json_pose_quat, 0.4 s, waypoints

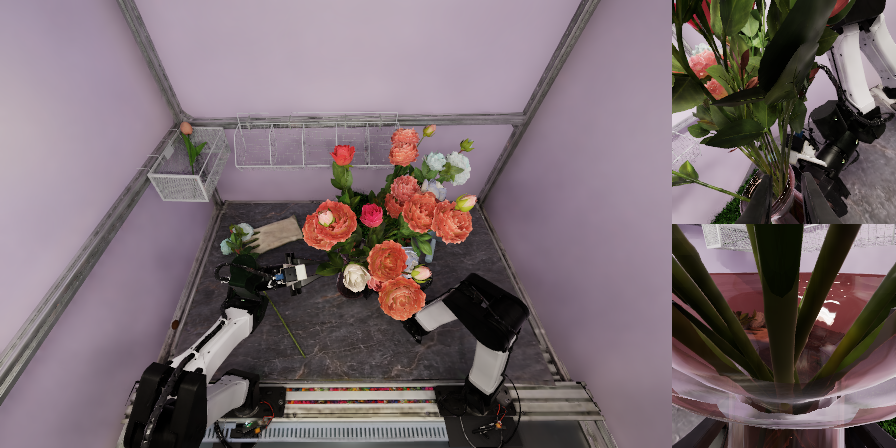R 337 6 135, 66 75 -1, 75 -66 -2, 76. L 241 92 288, 15 -99 8, -83 -17 -53, 22. Camera -121 60 878, 65 0 -76, 0 -100 -1
{"right": {"position": [0.337, 0.006, 0.135], "rotation": [0.294, -0.651, -0.285, -0.639], "gripper": 0.076}, "left": {"position": [0.241, 0.092, 0.288], "rotation": [0.304, 0.374, -0.567, 0.667], "gripper": 0.022}}

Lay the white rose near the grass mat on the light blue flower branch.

{"right": {"position": [0.341, 0.004, 0.137], "rotation": [0.293, -0.650, -0.281, -0.642], "gripper": 0.035}, "left": {"position": [0.238, 0.080, 0.301], "rotation": [0.282, 0.333, -0.583, 0.686], "gripper": 0.023}}
